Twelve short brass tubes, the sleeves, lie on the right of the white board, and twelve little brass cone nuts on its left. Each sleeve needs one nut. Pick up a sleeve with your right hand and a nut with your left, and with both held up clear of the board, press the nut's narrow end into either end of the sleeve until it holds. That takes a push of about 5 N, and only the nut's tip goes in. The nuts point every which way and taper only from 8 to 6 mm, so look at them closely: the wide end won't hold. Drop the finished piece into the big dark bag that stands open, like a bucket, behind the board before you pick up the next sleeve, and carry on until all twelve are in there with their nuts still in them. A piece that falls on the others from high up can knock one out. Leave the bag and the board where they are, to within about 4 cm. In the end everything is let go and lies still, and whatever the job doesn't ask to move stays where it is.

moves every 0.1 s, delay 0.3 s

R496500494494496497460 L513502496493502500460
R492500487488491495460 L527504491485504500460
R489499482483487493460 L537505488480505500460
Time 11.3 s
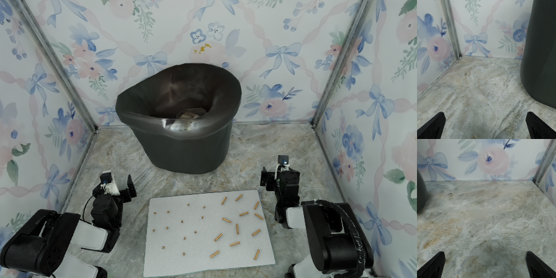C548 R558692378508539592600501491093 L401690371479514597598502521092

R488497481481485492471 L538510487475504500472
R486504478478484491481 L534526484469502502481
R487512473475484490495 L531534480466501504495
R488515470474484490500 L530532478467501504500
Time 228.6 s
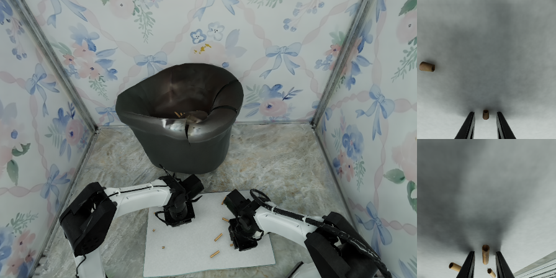C548 R515715316472596491525499403016 L464718335499600500596501528020

R500500500500500500494
R500500500500500500494
R498483502505495504494 L501481498502502493500
R496467504510491509494 L502462497504504486500
R493457506514487513494 L503452496506506479500
R491456507516484514494 L507449497507508474500
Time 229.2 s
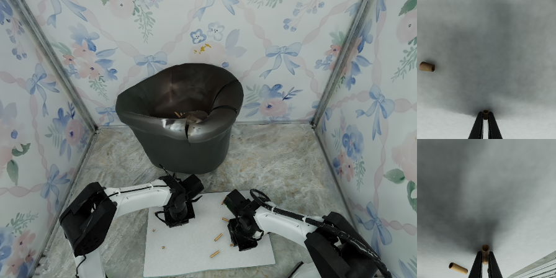C548 R515715316472596492525499403006 L464718335499600500596501528005

R489462508515483514494 L506459497507508474500
R488466509515482514494 L507467495506509475500
R487467510516482514494 L510469495506510474500
R485465512518481515494 L512467497507510472500
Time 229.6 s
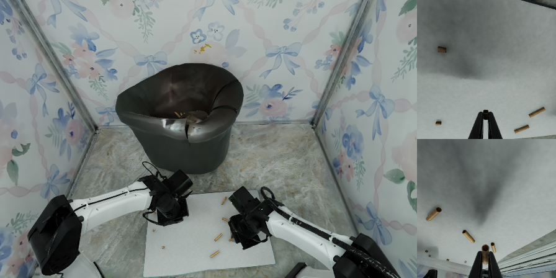C548 R514704317460592501534515407006 L464705333518598506596481522005

R483464513519481516494 L514465498508510471500
R482464515520481518494 L515465497509511471500
R481463516521481519494 L517464497509511470500
R480462516522481519494 L517463496510511470500
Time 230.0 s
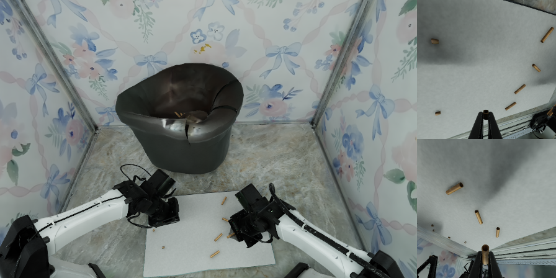C548 R512698319449586505544530416006 L463697330539592509590460515005

R479461515523480519494 L517462496510511469500
R478461515523480519494 L518461495511511469500
R478460516523480519494 L518460496511511469500
R478459517524480520494 L518459495512512469500
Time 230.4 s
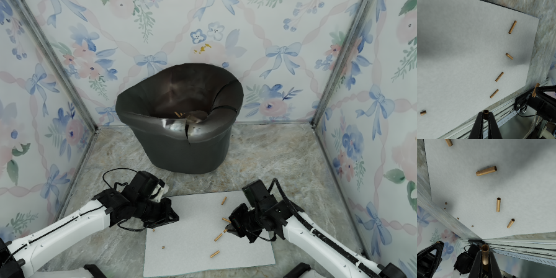C548 R508691322436576508550549429006 L464689327561579510579438506005

R477457518524480520494 L518457495512512468500
R477457518525480520494 L518456494513512468500
R476456518525480521494 L518455493513511468500
R477456517526480521494 L518453493513511467500
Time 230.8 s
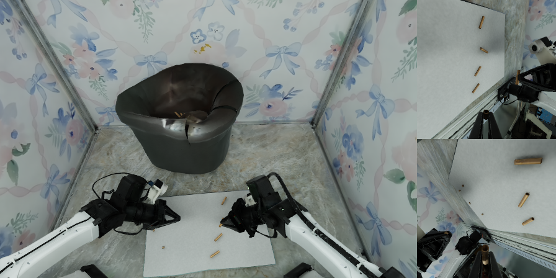C548 R504685325424564507551566445006 L467682325579561510561421497005

R477456518526481521494 L518450495513510467500
R477455517526481521494 L517448496513510467500
R478455517526481521494 L521443500514510467500
R478455516527481522494 L525440503514510467500
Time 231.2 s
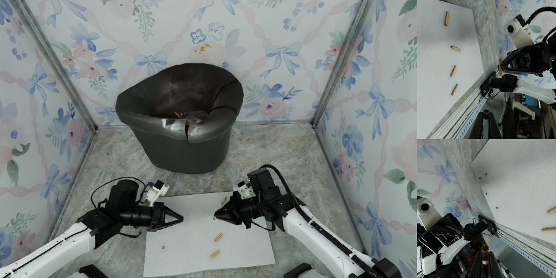C548 R499678329414551503547581464006 L471676322592538506539409488005

R479455515527481522494 L519450503513508475500
R479455513527481522494 L510459499512506482500
R479455511527481521494 L502467496511504487500
R481457509525483520494 L501476495508504491500
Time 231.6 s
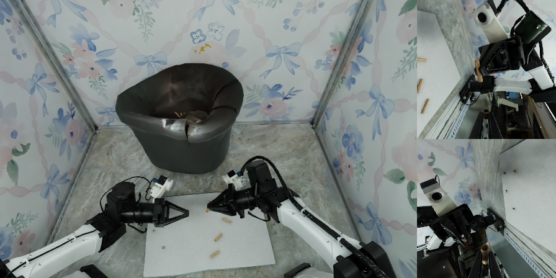C548 R493671333407536495536592484006 L477668323599514503514403482005

R483462506522485517494 L500483495506503493500
R486467502520488515494 L500486496506503495500
R486471499517489513494 L500489497505503496500
R487475496516491511494 L500492498504502497500
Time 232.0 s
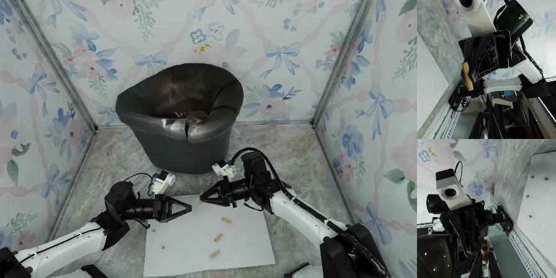C548 R487664337403522486522597503006 L479661324600505501505403476006

R487478497513492510494 L500494499503501498500
R488479497512493509494 L500497501
R489481497511493508494
R490483497510493507494
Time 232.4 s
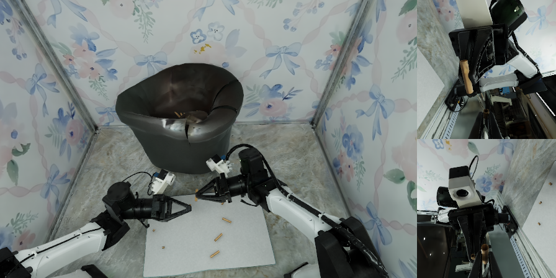C548 R484659337403515481513598515006 L479659323600501498500404472006

R492485498509495506494
R494485500508496505494
R495485500507497505494
R496486500506497505494
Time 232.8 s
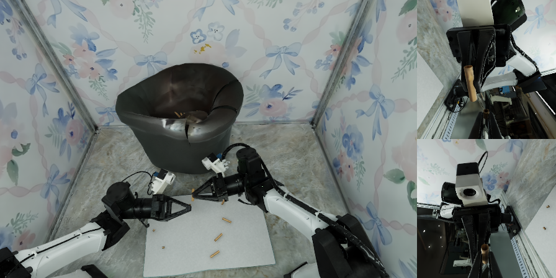C548 R482657336403512477508598520007 L479658322600500498500404471006

R496487500506497504494
R496488500506497504494
R496490500505498503494
R497492500504498502494
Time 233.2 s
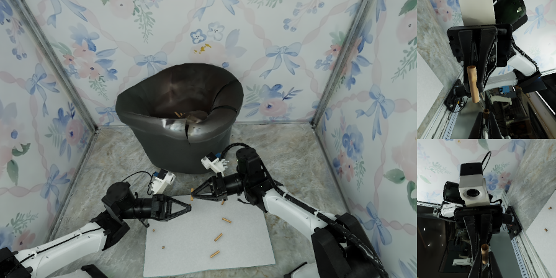C548 R481656336403511477506598521007 L479658322600500498500404471006

R499496500
hold
hold
R500502500
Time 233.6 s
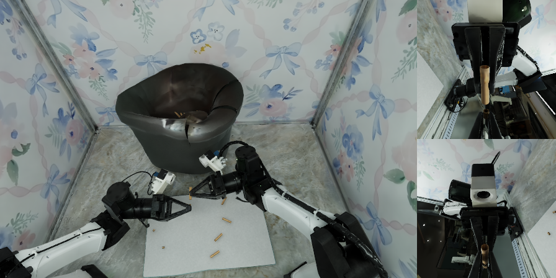C548 R480654336404509475503597525007 L479658322600500498500404471006

R500502501
R500502501
hold
hold
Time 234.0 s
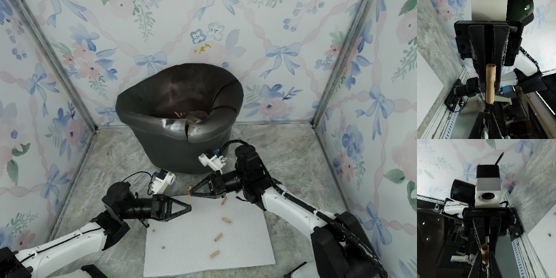C548 R480653336404509474502596527007 L479658322600500498500404472006

hold
hold
R501500498
R501501496
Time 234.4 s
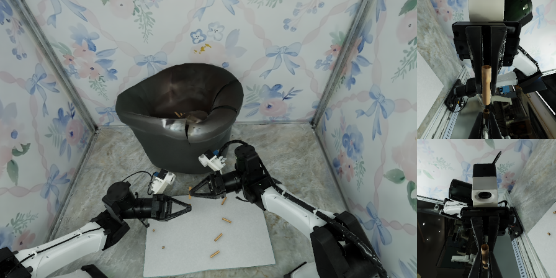C548 R480654336404510474503597526007 L479658322600500498500404472006

R501501496
R501501497
R501501497
R501501497
R501501497
R501501497
R501500498
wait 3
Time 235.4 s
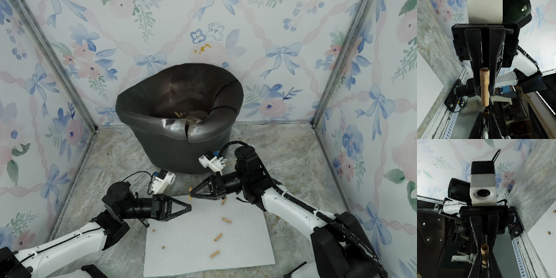C548 R480654335404510474503597525007 L479658322600500498500404471006

hold
hold
R499501497
R499502494
